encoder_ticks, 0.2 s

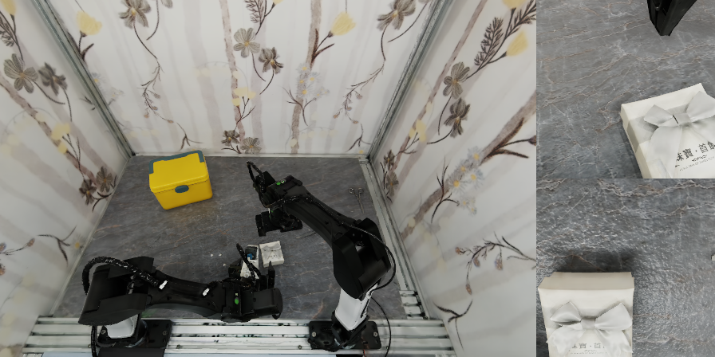R joints 35 101 83 -68 2 23, 281 -113 130, 7 0 -100, 21 -98 1, 90. L joints -83 105 57 -18 -56 -66, 184 -41 88, 86 -13 -50, -13 -99 4, 91. Camera -119 -78 886, 64 0 -77, 1 -100 1
2441,3197,2995,1273,2076,2307,90,1109,3246,2691,1845,1407,1302,91

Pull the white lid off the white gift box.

2454,3236,3049,1177,2046,2316,90,1090,3285,2748,1769,1416,1273,90
